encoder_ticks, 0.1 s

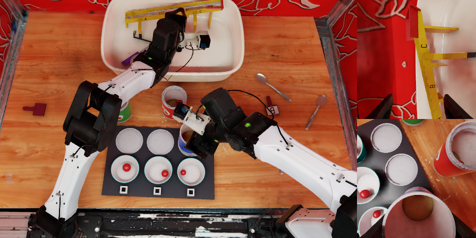R joints 41 86 57 -33 -12 -20, 250 -47 100, 23 46 -86, 89 -45 -1, 76. L joints -29 143 109 19 -12 84, 623 -4 129, 93 -27 -25, -26 2 -97, 64. Camera -12 18 860, 38 -3 -93, 1 -100 3
2510,3027,2694,1678,1914,1818,76,1722,3673,3285,2264,1907,2998,64

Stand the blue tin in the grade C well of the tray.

2508,3042,2684,1688,1911,1817,35,1722,3673,3285,2264,1907,2998,64
